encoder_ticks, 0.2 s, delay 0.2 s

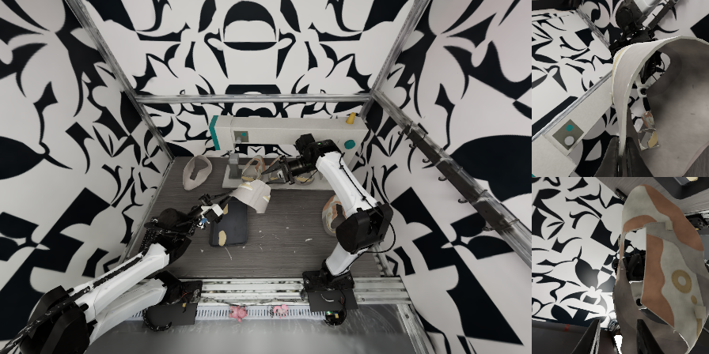R joints 14 98 103 -79 -72 76, 292 -72 341, -13 95 -29, -83 -27 -49, 30. L joints -31 59 26 50 25 37, 247 58 315, 50 -84 22, -55 -50 -67, 6. Camera -71 -41 802, 62 -5 -78, -7 -100 1
2203,3168,3219,1154,1223,2910,30,1690,2717,2341,2611,2330,2470,6

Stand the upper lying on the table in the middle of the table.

2204,3171,3225,1152,1204,2928,31,1689,2727,2343,2643,2342,2470,0
